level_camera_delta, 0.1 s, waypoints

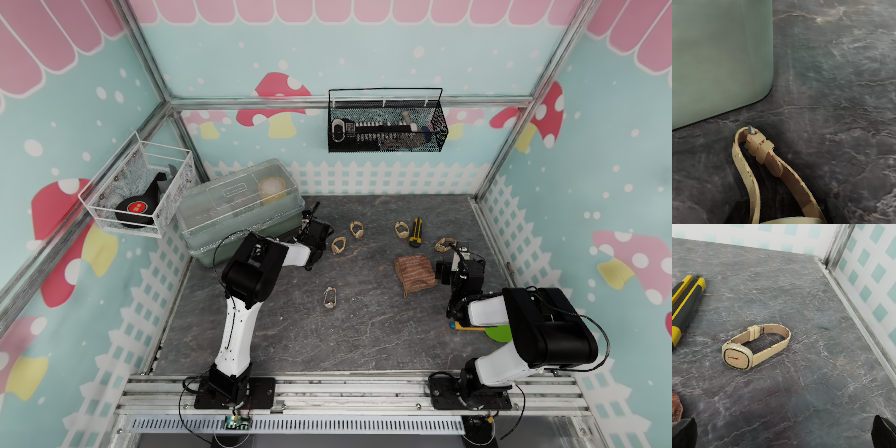R 400 774 485, 28 38 88, 95 -21 -22, 90. L -99 841 629, -17 62 76, 98 1 21, 37. Camera 861, 0 77 64, 100 0 0

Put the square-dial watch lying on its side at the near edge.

L501459474500500500492
